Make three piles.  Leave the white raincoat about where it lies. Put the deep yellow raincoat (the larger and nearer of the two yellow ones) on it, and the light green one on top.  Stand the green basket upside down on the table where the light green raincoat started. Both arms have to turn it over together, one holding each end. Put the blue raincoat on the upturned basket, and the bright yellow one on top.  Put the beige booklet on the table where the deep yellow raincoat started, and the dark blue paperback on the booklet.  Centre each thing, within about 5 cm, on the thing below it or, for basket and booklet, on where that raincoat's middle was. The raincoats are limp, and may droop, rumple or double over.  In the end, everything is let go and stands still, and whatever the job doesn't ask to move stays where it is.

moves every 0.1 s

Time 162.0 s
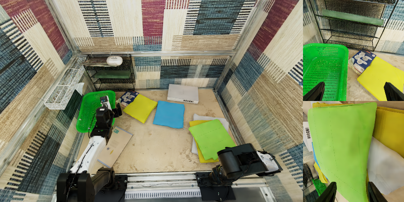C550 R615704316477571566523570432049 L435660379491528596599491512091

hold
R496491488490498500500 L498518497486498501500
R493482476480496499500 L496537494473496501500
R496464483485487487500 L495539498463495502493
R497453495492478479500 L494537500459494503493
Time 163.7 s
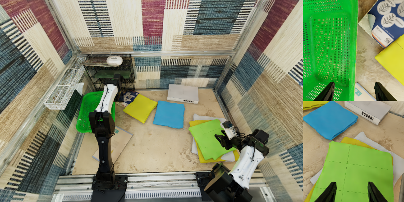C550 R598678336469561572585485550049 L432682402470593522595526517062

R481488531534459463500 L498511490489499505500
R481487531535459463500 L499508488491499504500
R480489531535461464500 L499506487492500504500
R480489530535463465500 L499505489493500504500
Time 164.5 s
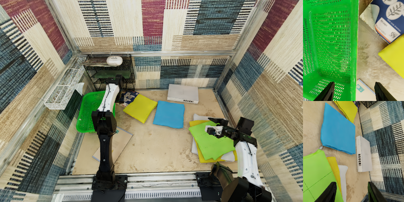C550 R584672351447545572514421559049 L432684400467593515594531515062

R493502509511490491500 L499502497
R497503506506495495500
R499504503503498497500
R499505502
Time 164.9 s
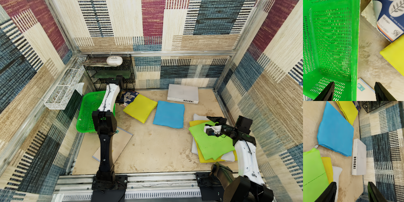C550 R583671353445542572503415553049 L431684399466593513593532515062

R500506501
R500506501
R500505501
R500504501
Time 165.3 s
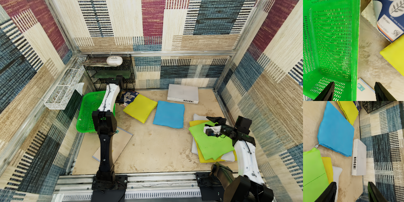C550 R583672353445542572502415552049 L431684399466593513593532515062

R500502501
hold
hold
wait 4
L498510508502500500500
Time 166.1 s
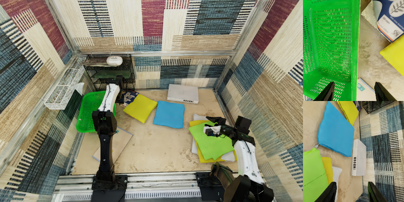C550 R582672354444542572502415552049 L431684399466593514593532515062

L495521515504500499500
L492530516503499499500
L489533514
L487531513502500500490
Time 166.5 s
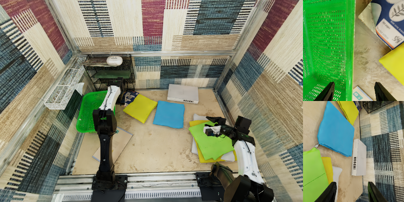C550 R582672354445542572502415552049 L431692402466593515593532516060

L484533510501500500490
L484533505499500500489
L485533501498500500493
L489524501498500499460
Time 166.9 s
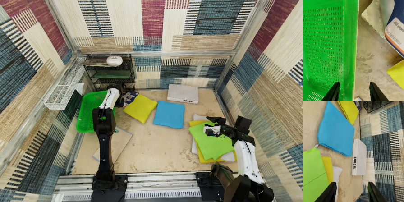C550 R583672354445542572502415552049 L428700403465593514593532517047

L492516501498500499460
L495509502499501499471
L498508501499500498486
L498508501499500498486
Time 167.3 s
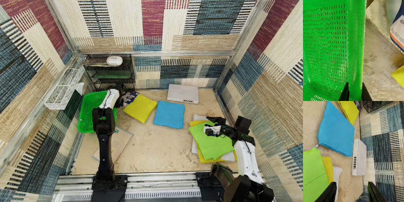C550 R583672354445542572502415552049 L426702403465593514593533516015

L498508501499500498486
L498508501
L498508501
L498508501
L498507501
L499507501
L500507501
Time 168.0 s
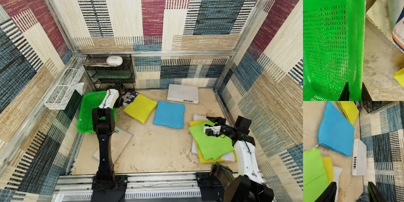C550 R583672354445542572502415552049 L425702403465592514593533516015

L501507500
L501507500
L502507500
L502507500
L502507500
L502507500
L502507500
L498491490494499506490
L494476480488499513490
L495461484490499516490
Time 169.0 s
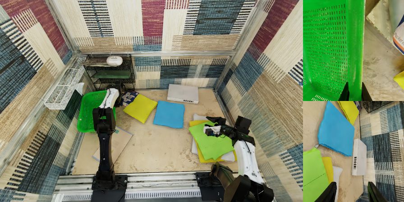C550 R583672354445543572502415552049 L424702404463592512592535517015

L496446488494499519490
L508435485499501520490
L520429482503504520490
L536432473504508518490
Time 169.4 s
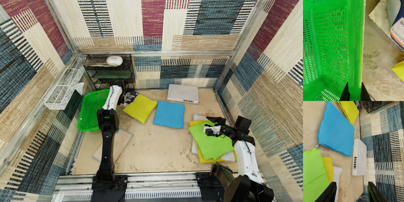C550 R583672354445543572502415552049 L429694403455589508589544513013

L544429472507511517490
L546428461508516515490
L550429453508521512490
L539437456509521510490
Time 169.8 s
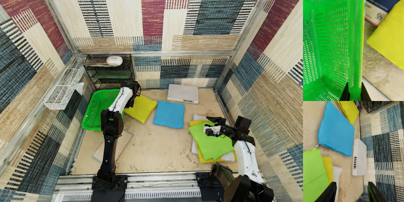C550 R583672354445543572502415552049 L447687391452587514587548496013

L525446465510520509490
L515458472511520509490
L511465473511520509490
L520467461511526509490
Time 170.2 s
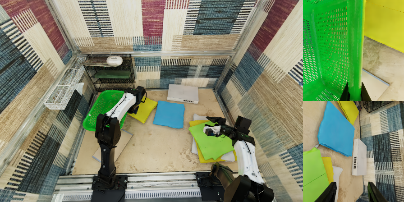C550 R583672354445543572502415552049 L455686380456587523585549479013

L532465451511532508490
L540464444512536506490
L541464444512536505490
L539468447513535504490
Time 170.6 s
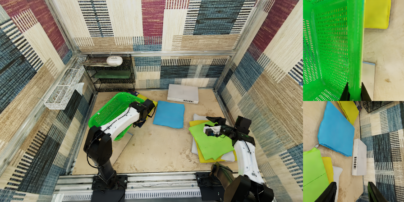C550 R583672354445543572502415552049 L470685360467587538572549450013

L538473447512534503490
L538476447511535502490
L539476448511535501490
L541477449511535500490
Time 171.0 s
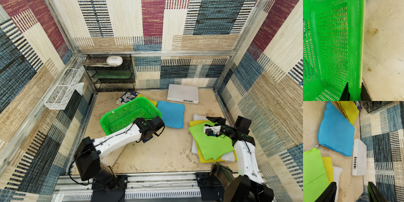C550 R583672354445543572502415552049 L485685341484586548547550427013

L542478448511535498490
L544480448511534496490
L546481448510534493490
L543488455508529492490
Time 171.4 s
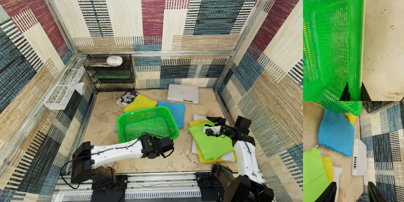C550 R583672354445543572502415552049 L501687321505586551517550415013

L539496462506525491490
L527508474503517492490
L519517482501512494490
L513522488497508496490
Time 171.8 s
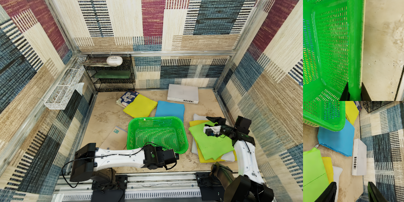C550 R583672354445543572502415552049 L508696311515588545502545411013

L511522490493507496490
L507515498492503495490
L498518500488502499490
L495514495488501500540
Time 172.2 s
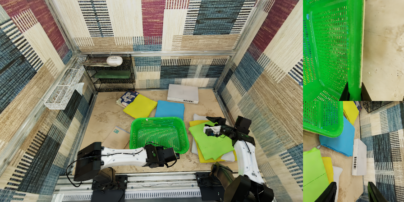C550 R583672354445543572502415552049 L510701314518589542502543410018

L494512489488501500540
L494506485492502500532
L497495491497502499500
L498491495
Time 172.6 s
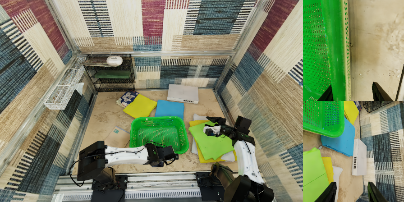C550 R583672354445543572502415552049 L510705312517593533501533406055

L497491496
L497490498
L497491499
L498492499
